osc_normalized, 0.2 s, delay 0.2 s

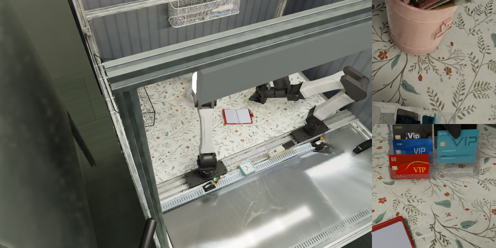R 265 -92 90, 67 60 -44, 66 -75 0, 0. L 494 72 90, 39 -55 -74, -66 -73 19, 0. Camera -483 624 1173, 55 -24 -80, -40 -91 0

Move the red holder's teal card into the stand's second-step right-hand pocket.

[0.000, 0.000, 0.000, 0.000, 0.000, 0.000, 1.00, -0.004, -0.007, -0.025, -0.003, 0.005, 0.001, 1.00]
